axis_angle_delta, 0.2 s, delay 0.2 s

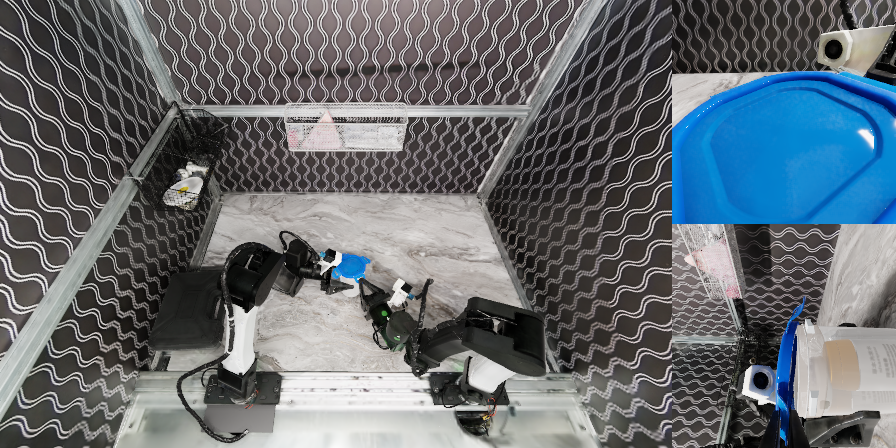R 246 -20 155, 90 44 -1, -2 0 -100, 5. L 303 11 92, -10 -99 -8, -99 10 1, 76. Camera -126 58 886, 63 0 -78, 0 -100 0

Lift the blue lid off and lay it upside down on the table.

right position: 0.0 0.5 2.4; rotation: 0.32 -0.94 0.15 6.8; gripper: 0.0
left position: -0.4 0.0 -0.2; rotation: -0.17 -0.86 -0.48 2.0; gripper: 3.4
